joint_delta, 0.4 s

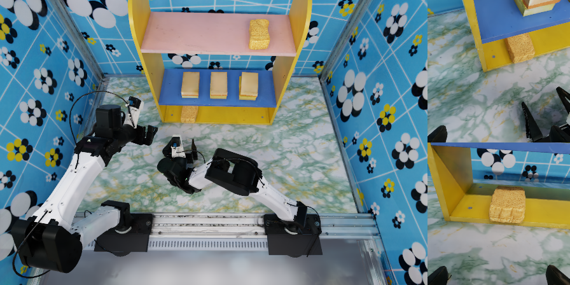R joints 70 138 74 40 67 20, 322 115 50, 99 0 -16, 1 -100 5, 90. L joints -8 58 46 -30 10 8, 305 232 200, 71 -27 -66, -35 -94 1, 92. Camera -151 -25 899, 49 1 -87, 0 -100 0

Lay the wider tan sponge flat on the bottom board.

R511466467489533524501 L500500500500500500501
